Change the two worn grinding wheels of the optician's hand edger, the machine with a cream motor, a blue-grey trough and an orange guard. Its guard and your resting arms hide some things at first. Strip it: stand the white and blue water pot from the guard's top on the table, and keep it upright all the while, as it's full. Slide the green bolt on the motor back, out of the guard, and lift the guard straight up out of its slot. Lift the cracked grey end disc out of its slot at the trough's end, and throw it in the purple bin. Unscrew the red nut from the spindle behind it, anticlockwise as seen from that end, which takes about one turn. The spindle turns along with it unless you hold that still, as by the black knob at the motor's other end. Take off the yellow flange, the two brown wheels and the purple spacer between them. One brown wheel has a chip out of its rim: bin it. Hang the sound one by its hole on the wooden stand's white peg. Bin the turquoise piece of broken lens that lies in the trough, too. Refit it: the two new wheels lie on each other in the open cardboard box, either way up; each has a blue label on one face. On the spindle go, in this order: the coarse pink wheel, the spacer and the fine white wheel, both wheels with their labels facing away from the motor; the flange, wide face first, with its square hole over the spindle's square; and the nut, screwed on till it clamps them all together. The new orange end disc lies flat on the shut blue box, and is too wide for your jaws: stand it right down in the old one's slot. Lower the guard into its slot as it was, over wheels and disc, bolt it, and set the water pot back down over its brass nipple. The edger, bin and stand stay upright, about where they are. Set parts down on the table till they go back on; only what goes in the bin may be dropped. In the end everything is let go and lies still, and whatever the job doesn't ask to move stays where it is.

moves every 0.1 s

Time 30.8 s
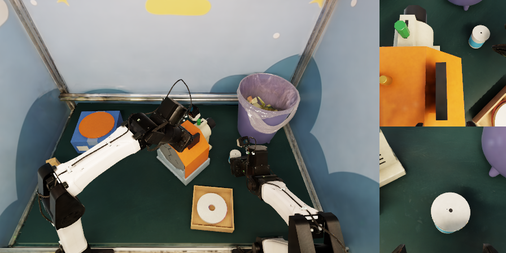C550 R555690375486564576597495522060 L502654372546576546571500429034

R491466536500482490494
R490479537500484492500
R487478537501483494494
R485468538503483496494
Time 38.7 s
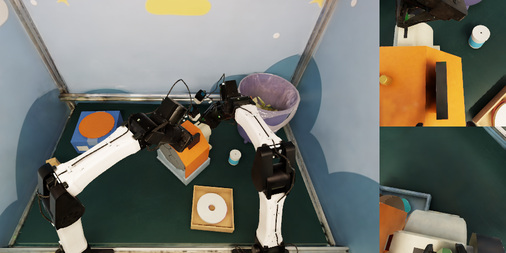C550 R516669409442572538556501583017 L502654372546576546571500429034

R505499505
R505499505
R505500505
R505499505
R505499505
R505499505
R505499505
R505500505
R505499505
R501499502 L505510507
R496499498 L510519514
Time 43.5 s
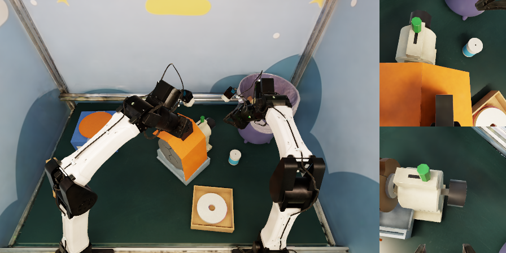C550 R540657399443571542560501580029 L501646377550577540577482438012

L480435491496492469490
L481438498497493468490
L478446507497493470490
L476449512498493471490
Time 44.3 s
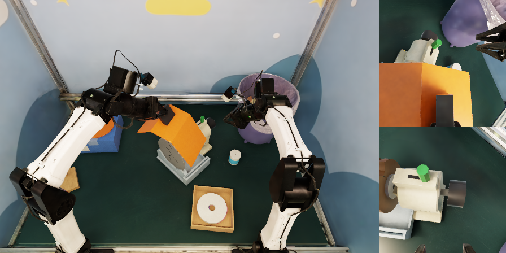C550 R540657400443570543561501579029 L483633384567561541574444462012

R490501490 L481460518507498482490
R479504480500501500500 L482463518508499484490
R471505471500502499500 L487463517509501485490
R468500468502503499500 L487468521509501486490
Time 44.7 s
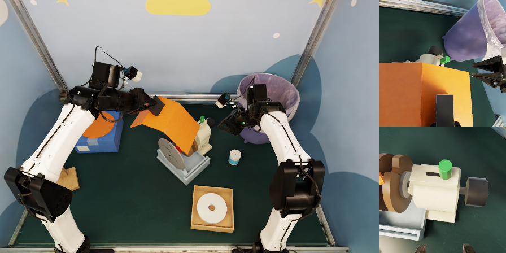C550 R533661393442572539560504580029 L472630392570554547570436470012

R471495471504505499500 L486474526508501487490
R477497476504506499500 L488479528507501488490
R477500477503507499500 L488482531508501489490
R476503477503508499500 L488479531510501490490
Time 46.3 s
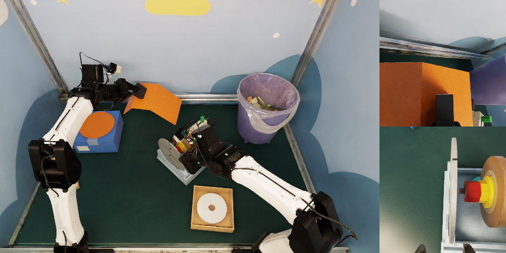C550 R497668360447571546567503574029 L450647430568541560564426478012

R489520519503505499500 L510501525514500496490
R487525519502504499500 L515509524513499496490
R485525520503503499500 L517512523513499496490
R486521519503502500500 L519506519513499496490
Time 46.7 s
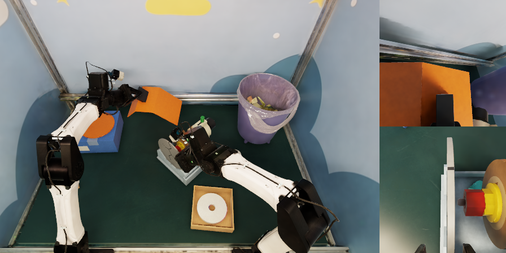C550 R493676366449572547569503572029 L450659436567538564563425479012

R491514513503502500500 L526504519513499495490
R496504508503502500500 L529503517513499495490
R498499505504502500500 L528499516513499495490
R500500504503501500500 L529503516512499494490
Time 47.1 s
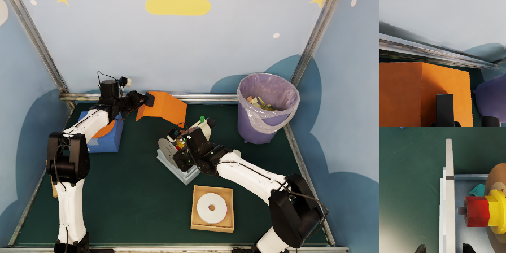C550 R491678368449571547570503572029 L456669439566536566562424479012

R500501503 L530505517511499493490
R501502503 L528503516511499493490
R501503502 L529504515509499493490
R502503501 L529503515509498492490
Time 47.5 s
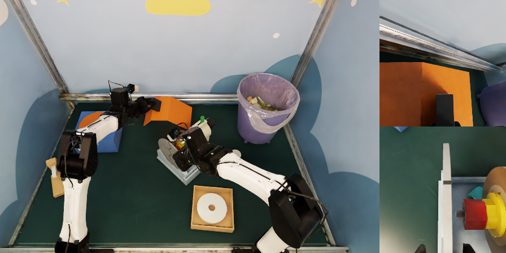C550 R491678369449570549570502571029 L463681443566535567560422482012

R501502500 L527498514509498492490
L523495513510499493490
L519490511511500494490
L516485511512500495490
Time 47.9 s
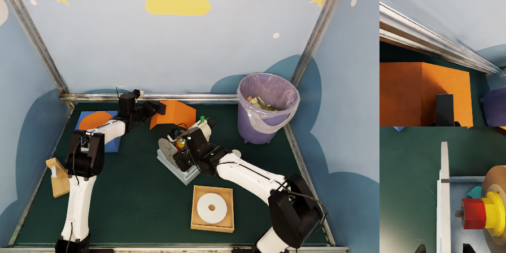C550 R491678369449570550571501571029 L467688445565532569557420484012

L513487509510500496490
L512490506509501497490
L511492505508501497490
L511492504507501497490
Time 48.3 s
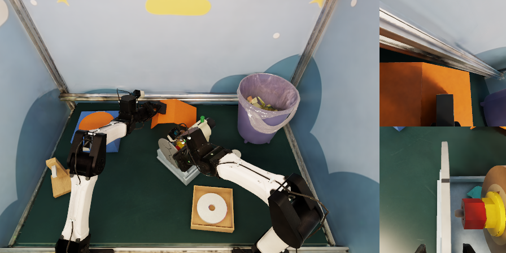C550 R491678369449570550571501571029 L468689447565529570556420481012

L511494503506502498490
L511496501505502498490
L511498501505502498490
L511500501504502498490
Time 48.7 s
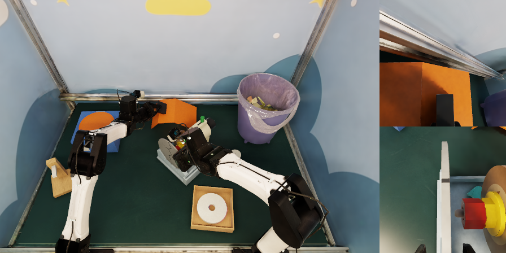C550 R491678369449570550571501571029 L468689447565527571556420480012

L510499500504502498490
L510499499503502499490
L510499499503502499490
L510499499502502499490
L510498499502502499490
L510498499503502499490
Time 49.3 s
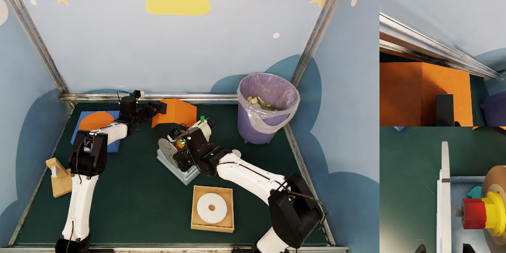C550 R491678369449570550570501571029 L468690447565526571556420479012

L510498499502502499490
L509498499
L506498499
L503497500
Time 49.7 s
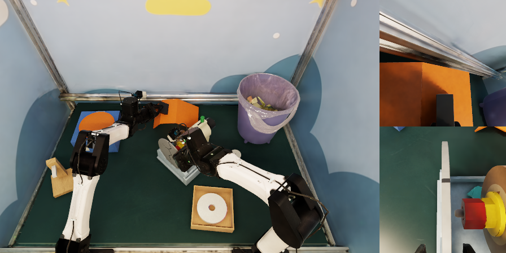C550 R491678369449570550570501571029 L470690447566525571555420477012

L501497500
L500497500
L500497500
L500497500
L500497500
L500497500
L500497500
L500497500
L500498500
L500497500
R500501500500500499472 L500498500501500500522
R500500500500500499472 L500498501501500500522
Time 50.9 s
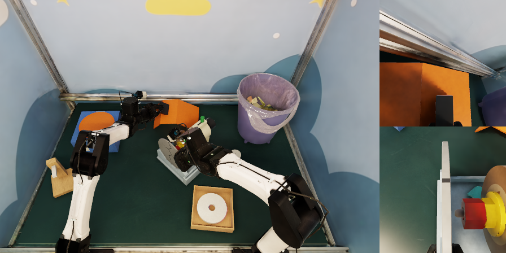C550 R491678369449570550571501571008 L471690447567525570554419477023

R500501500500500500489 L499498501501500500519
L498499501
L498502501
L497503501
R500490500 L486500491
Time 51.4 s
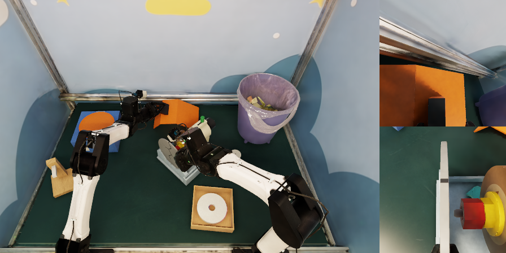C550 R491678369450570550571500571005 L471689447568524570553419476033

R500479500 L476497481
R500476500 L475495478500498501500
R497464499501501501496 L475481476505501505500
R494453499502502503496 L476471476511503508500
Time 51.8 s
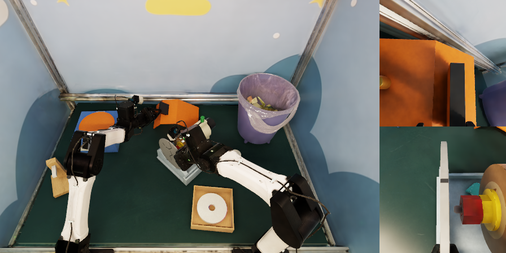C550 R492677368451573548571500571005 L467692441567527569554419479033

R489442498505503505496 L480473472514506512500
R485437496506505507496 L485476471516508515500
R489448496505505507496 L491482478514507513500
R492447497505507507496 L493485477515508515505
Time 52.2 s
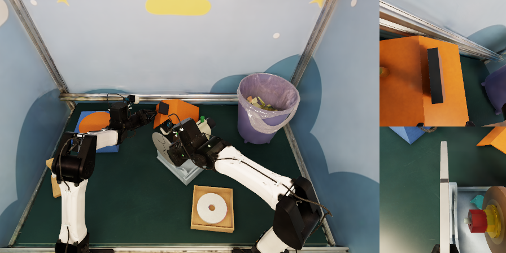C550 R486664366450571550571500571005 L462686433568527568562429466034

R494443499506508508496 L493487474515509516505
R495447500506508508496 L492489477513507514500
R496442501507508508496 L492487478513507513500
R499442501506509507496 L493489478513507514500
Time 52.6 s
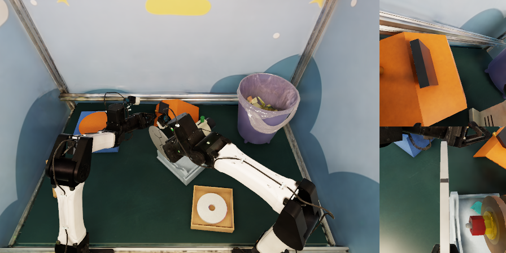C550 R484654365451568554574500568005 L462684426570527566567442453037

R500440502507509507496 L493492477512507514500
R503438505507510508496 L495492475512508514500
R508443507507510506496 L497493474512508515500
R511449509506510505496 L498496473511508514500
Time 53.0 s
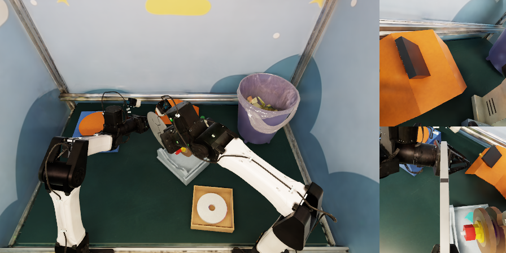C550 R483639365451563560577499564005 L462682421571528565569455443037

R518454513506510504496 L498497473511508514506
R525458516506510503496 L499499473511508515506
R530459519506510502496 L500500473511508515500
R537461524507510501496 L500499472511508515500
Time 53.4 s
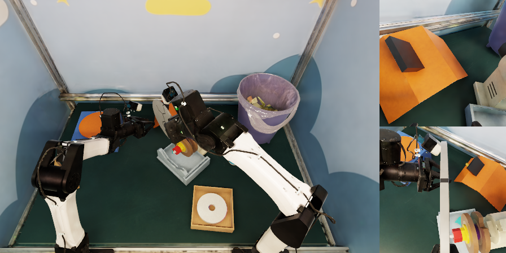C550 R488628368454560565581498559005 L461681415572529563570471435042

R540463525507509500496 L500500471511508515500
R539468522507508499496 L502500471510508514500
R539471522507506498496 L503501471511508515500
R539473521508505498496 L502501471511508515500
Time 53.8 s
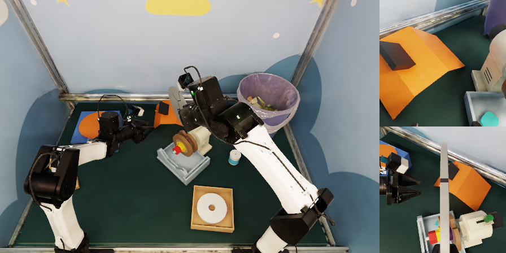C550 R501620375462558572586493551005 L461680408572531562567490426042

R539475521508504498496 L501502472510507515500
R540475521508503498496 L500503472510507515506
R540472520509502498496 L499503472510506515506
R539470519510502498496 L499505472510506515500
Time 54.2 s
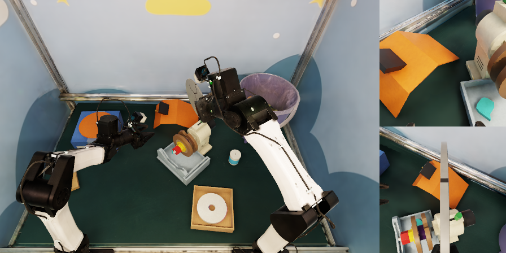C550 R513619382469558575588488546005 L462679402573532560562506422048

R539471519510501497496 L498505472510506515500
R539473518510501496496 L498504472511507515500
R536474517510501496496 L498505473510506515500
R536476518510501495496 L498505473510506515500
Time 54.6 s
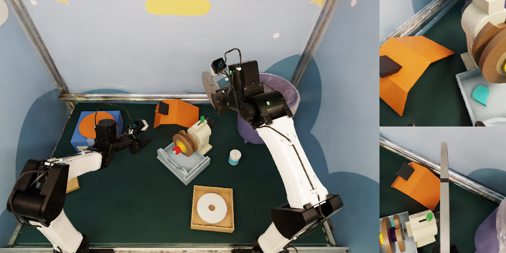C550 R528615388476556579589480541005 L462678394573534560554525420048

R537476518510501494496 L498506473510506515500
R540475519511501493496 L498507472509506515500
R528477513510501495496 L497508479506504511500
R527476512510501494496 L498508479506504511506
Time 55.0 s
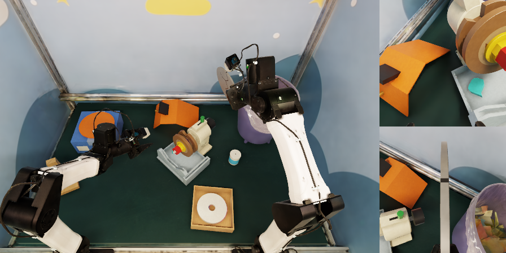C550 R539614393482555582588472538005 L463677389572535560547539421048

R530473514512502493496 L497509477507505512506
R537471516513503492496 L498509473508506514500
R546472517513506491496 L498507472509506514500
R546471518513506490496 L498507472509506514500
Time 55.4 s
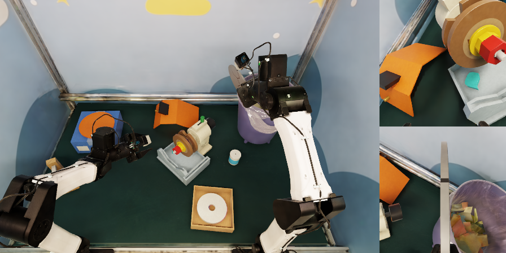C550 R551613396491554584586462534005 L463676383572536559537553424053

R545470518514507490496 L498510471508506515500
R546473519513507492496 L498511472508505515500
R546475519512508493496 L498512471509505515500
R545478520511508495496 L497513472509505515500
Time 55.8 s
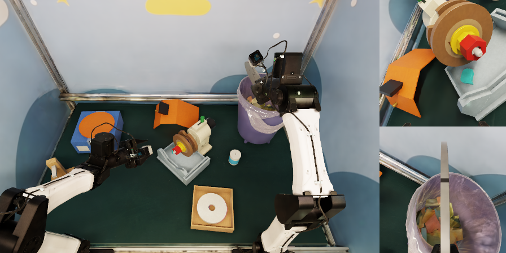C550 R565613401501552585585454527005 L464676376571537560525566429053

R544481521511508496496 L496513480505503512500
R545481521511508497496 L496512488501502508500
R542480519511507497496 L495513492498500505500
R535487521510505498496 L496513492497500504500
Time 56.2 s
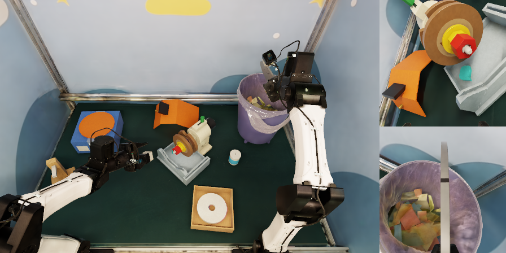C550 R577615405510552585585452519005 L464676373571538560519571433053

R526490522510503498496 L496512492497500503500
R520490521510502499496 L496512492496499503500
R514488516510501499496 L497510493497499502500
R510491514509500499496 L498506496
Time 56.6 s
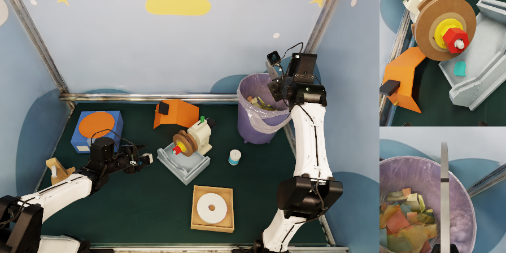C550 R583619410513551585585450517005 L463678372569541559518570431053

R507492513509500499496 L499503498
R506492513509500500496
R506489512509500500496
R506485511510500500496
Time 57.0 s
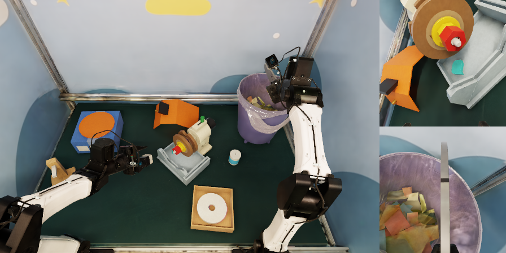C550 R584623412513551585585450517005 L463679371569542559517570431053

R506486511510501500496
R507488510509501500496
R507488510509501500496
R507485509509501499496
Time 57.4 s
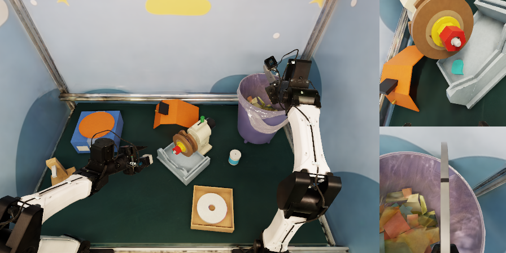C550 R584626413513551585585450517005 L463679371569542559517570431053

R506483508509501500496
R506481507509501500496
R506481506508501500496
R506482505508501500496
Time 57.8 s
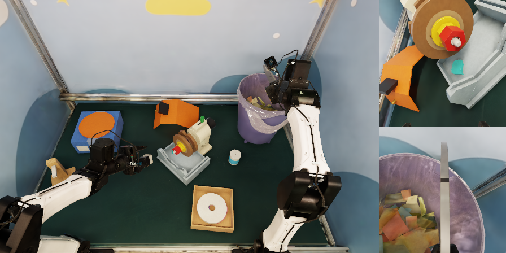C550 R584625414513550586585450516005 L463679371569542559517570431053

R506483505508501500496
R505484505507501500496
R503487503505500500496
R501491501503500500496
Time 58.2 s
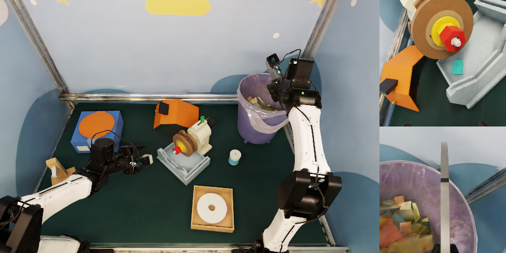C550 R585623415513545588585449513005 L463679371569542559517570431053

R500494500
R500495500
R500496499
R500496499
R500497499
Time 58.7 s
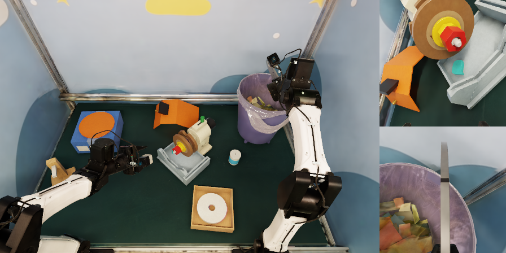C550 R585622416513544589585448513005 L463679371569541559518570431053

R500497499
hold
hold
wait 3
R500500499500500500540 L508502500507501501500
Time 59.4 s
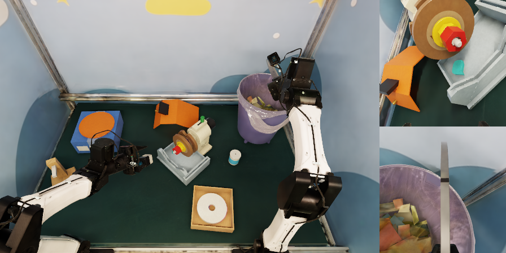C550 R585621416513544589585448513005 L463679371569541559518570431053

R500500499500500500540 L515505500515502503500
R500501499500500500540 L523507502522502504500
R500503499499500500518 L525506509526501505500
R500504498498500500510 L522500512529499504500
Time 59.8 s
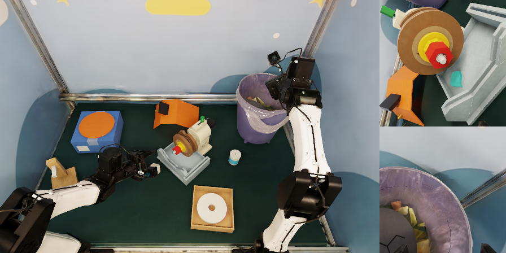C550 R585620416513542590585448512059 L471684369571534562511581442053

R500504498 L518493512532499504500
R500504498 L516491509533499503500
R500504498 L516493507534499504500
R495494489 L520501511532499504500
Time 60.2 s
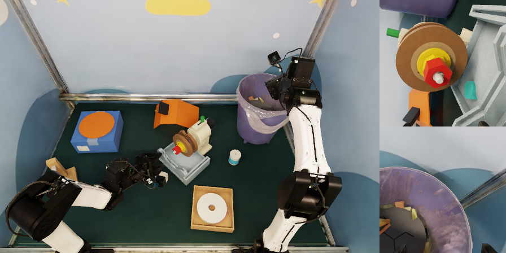C550 R586621416513543589585448512060 L477687369572520566506594465053

R491483479 L524505515531499504500
R481484477502493497500 L516499514524498502500
R472487478505487493500 L509485513518497499500
R462500482507481489500 L502475511514497497500
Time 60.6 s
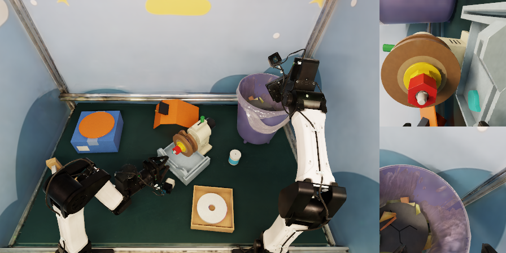C550 R582617409510542590583446515060 L482691371572512568501598482053

R455509491508477486500 L501481510509497497500
R454517497509476485505 L501490508506498499500
R454517498511476484505 L501493507504498499500
R455515496514476483500 L501497505
